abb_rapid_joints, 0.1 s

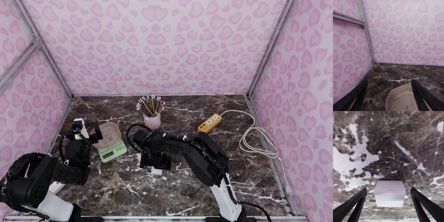R joints 50 120 85 -54 1 55, 246 -3 23, 0 0 -100, -9 -100 0, 92. L joints -6 90 15 77 -16 4, 382 316 185, 98 19 3, 19 -98 -5, 92. Camera -132 -66 886, 64 2 -76, 1 -100 -2
T_ROB_R: MoveAbsJ [50.3,120.4,85.0,-54.2,0.6,55.3], vmax, fine, tool0;
T_ROB_R: g_MoveTo 91.8;
T_ROB_L: MoveAbsJ [-5.7,89.8,15.4,77.1,-15.8,4.1], vmax, fine, tool0;
T_ROB_L: g_MoveTo 91.8;

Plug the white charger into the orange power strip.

T_ROB_R: g_MoveTo 52.1;
